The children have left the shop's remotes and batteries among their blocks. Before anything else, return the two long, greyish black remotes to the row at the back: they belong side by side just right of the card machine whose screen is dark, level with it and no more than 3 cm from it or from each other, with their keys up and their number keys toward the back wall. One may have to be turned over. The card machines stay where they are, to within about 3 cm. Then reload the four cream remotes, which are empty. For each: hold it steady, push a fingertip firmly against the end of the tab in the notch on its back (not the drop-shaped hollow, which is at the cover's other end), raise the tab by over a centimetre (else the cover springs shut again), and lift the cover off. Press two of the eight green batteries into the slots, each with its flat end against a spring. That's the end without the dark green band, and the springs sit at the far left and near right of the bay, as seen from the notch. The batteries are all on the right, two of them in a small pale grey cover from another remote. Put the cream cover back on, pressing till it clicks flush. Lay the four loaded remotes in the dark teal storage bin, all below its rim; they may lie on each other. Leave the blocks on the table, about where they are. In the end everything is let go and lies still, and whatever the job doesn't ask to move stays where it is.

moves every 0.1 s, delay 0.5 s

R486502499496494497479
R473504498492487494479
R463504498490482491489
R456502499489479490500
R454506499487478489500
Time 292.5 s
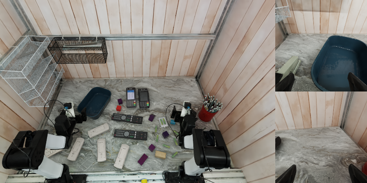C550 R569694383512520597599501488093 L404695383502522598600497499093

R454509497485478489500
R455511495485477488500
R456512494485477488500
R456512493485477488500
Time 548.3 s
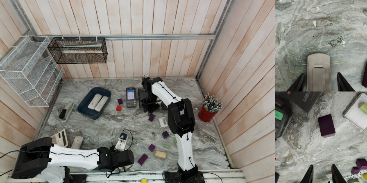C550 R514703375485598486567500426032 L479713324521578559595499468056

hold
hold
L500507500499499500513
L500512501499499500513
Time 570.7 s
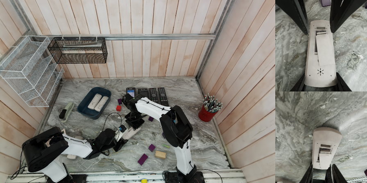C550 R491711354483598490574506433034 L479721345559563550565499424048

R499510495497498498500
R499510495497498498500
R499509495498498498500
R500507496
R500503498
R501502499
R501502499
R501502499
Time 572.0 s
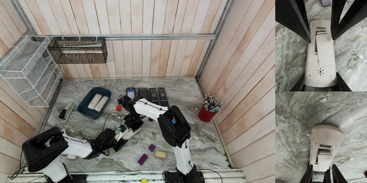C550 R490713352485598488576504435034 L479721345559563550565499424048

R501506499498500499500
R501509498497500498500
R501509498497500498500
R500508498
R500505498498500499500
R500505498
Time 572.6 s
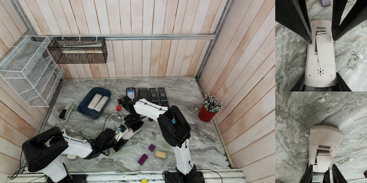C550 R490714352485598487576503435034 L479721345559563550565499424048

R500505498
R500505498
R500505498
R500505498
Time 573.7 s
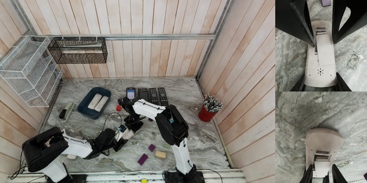C550 R490716352487598485576500435034 L479721345559563550565499424048

R500504498
R500505498499500499495
R500505498499500499495
R501505498498500499492
R501505498499500499492
R501505498499500499492
R500505499499500500492
R500505499499500500495
R500505499499500500495
R500483499499500500506
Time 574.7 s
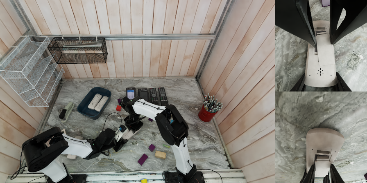C550 R490716352487598484576500435026 L479721345559563550565499424048

R501462499
R501463499
R501467498
R516477489501504501500
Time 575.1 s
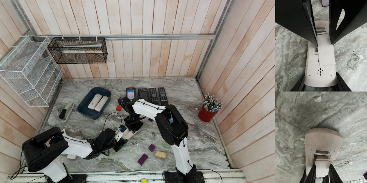C550 R490716352488598484576499435024 L479721345559563550565499424048

R528480484501508502500
R535480482503511503500
R533478488505513505500
R521484497507512506500
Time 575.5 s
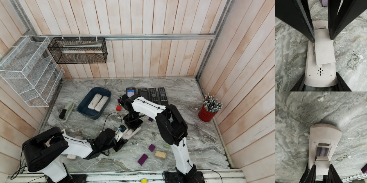C550 R490712352489598483576497435024 L479721345559563550565499424048

R510492501506510506500
R501502505506507505500
R497506507505505505500
R496506508505504505500
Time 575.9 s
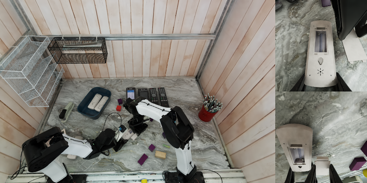C550 R499712344491597479574492433024 L479721345559563550565499424048

R496505509505504505500
R497504507504504504500
R497503506503503504500
R497502506503503503500
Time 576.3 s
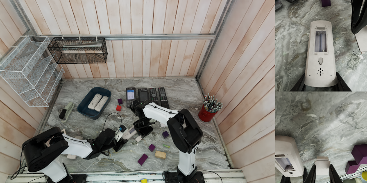C550 R504714342489598481568494427024 L479721345559563550565499424048

R497501506503503503500
R498501505503503503500
R498501505502503503500
R498498505502503503500
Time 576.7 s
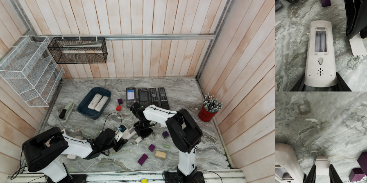C550 R504718343487598483568496426024 L479721345559563550565499424048

R498497505502503502500
R498497505502503502500
R499497505502503502500
R499497505502503502500
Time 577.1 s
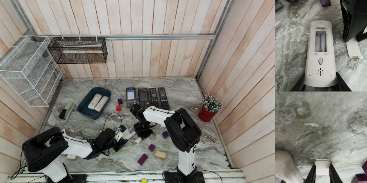C550 R504721343487598484567497426024 L479721345559563550565499424048

R499497505502503502500
R498497504502502502500
R499497503
R499497502
R499497502
R499497502
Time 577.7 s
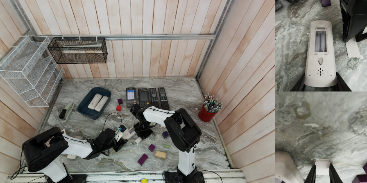C550 R504721343487598484567497426024 L479721345559563550565499424048

R500497502
R500497501
R501497501
R501497500
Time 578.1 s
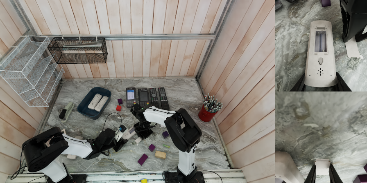C550 R504721343486598485566498425024 L479721345559563550565499424048

R501497500
R501497500
R501497500
R501497500
R501498499
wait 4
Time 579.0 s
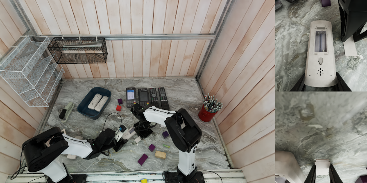C550 R503721344484598486566500424024 L479721345559563550565499424048

hold
hold
hold
R499500501500500500514
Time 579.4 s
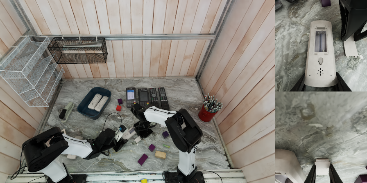C550 R503721344484598486566500424024 L479721345559563550565499424048

R499500501500500500506
hold
hold
hold
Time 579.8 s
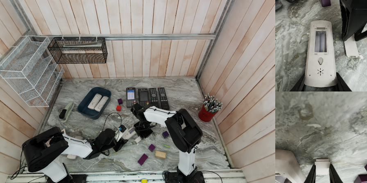C550 R503721344485598486566500424024 L479721345559563550565499424048

hold
hold
R501479501501497500500
R503459500501494500500
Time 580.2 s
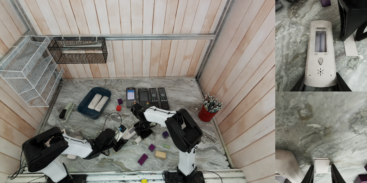C550 R503721344485598486566500424030 L479721345559563550565499424048

R506459499501492500500
R510468496501492500500
R524485490500487498500
R533494488500482496500
R540496488502477497500
R544498487503473497500
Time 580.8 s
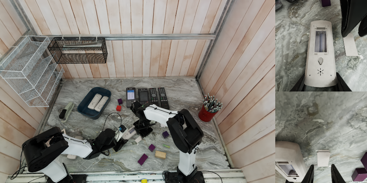C550 R503715345484598487567501426030 L479721345559563550565499424048

R546500487503471497500
R547502487503470498500
R533503490502477498500
R533503490502476498500
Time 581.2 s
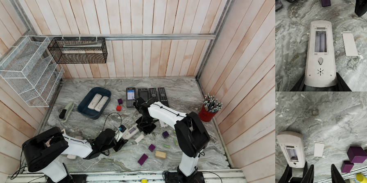C550 R509708344486598488575503434030 L479721345559563550565499424048

R535503491503474498500
R528503491502479499500
R533502491502478499500
R535502491503475499500
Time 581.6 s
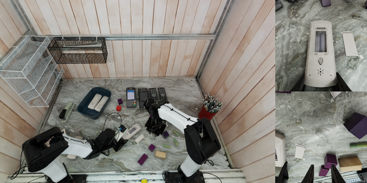C550 R523707342491599489588503453030 L479721345559563550565499424048

R528503491501480499500
R531503491502478499500
R533504492502475499500
R536506489503471499500
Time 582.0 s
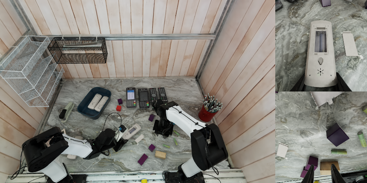C550 R533707340494599490596503471030 L479721345559563550565499424048

R536506491504470498500
R527508493503473499500
R520511496502478499500
R511516499502484500500
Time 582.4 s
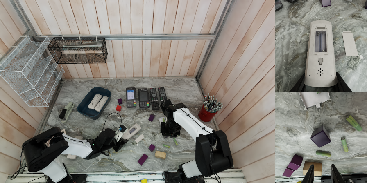C550 R543707338497600492599503489030 L479721345559563550565499424048

R506519500502488500500
R502518502502491501500
R500516503503494501500
R500514504502495501500
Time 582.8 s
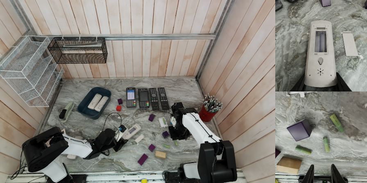C550 R555707335500600494599501511030 L479721345559563550565499424048

R499515503502496501500
R499514502501497501500
R500515501
R500513501
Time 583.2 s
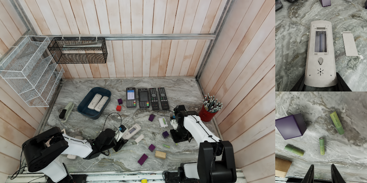C550 R557712334501600494598500522030 L479721345559563550565499424048

R499511501
R499508500
R498507499
R498507498
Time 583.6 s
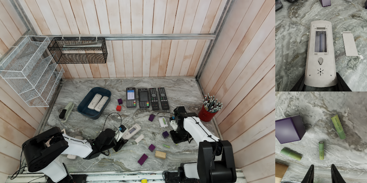C550 R558714335501600496597500525030 L479721345559563550565499424048

R498507498
R498506499
R498503500
hold
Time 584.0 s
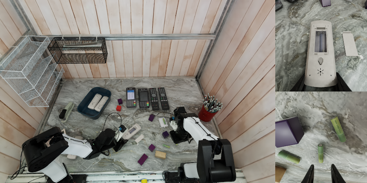C550 R558716336501600497597499526030 L479721345559563550565499424048

hold
hold
hold
R499503499500499501494
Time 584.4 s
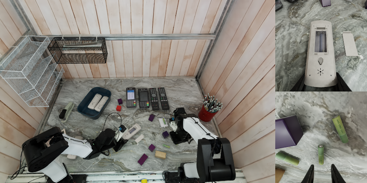C550 R558717335502600496597500526030 L479721345559563550565499424048

R499506499500499501494
R499508499500499501494
R498508501
R497508502
R497508502502500502500
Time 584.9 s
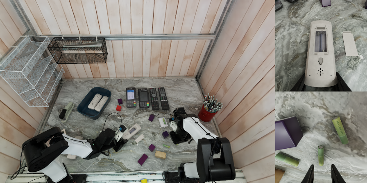C550 R558717335502600496597499526029 L479721345559563550565499424048

R498506502
R498503502
R498500503
R498499503
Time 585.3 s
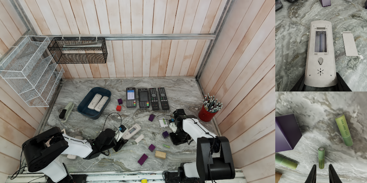C550 R558720335502600496596500527022 L479721345559563550565499424048

R498499502
R498499501
hold
hold
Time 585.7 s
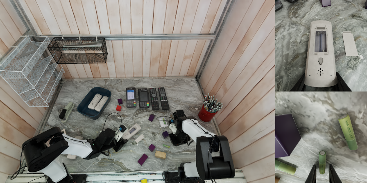C550 R558722334501600496596500527022 L479721345559563550565499424048

hold
hold
hold
R500499501500500500494
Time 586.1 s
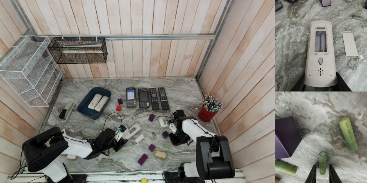C550 R557722335500600497596501527022 L479721345559563550565499424048

R500499501500500500494
R500499501500500500489
R500499501500500500490
R500499501500500500494
hold
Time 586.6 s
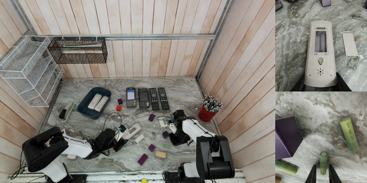C550 R557722335500600497596501527021 L479721345559563550565499424048

hold
hold
R499475501
R499452501500501500500
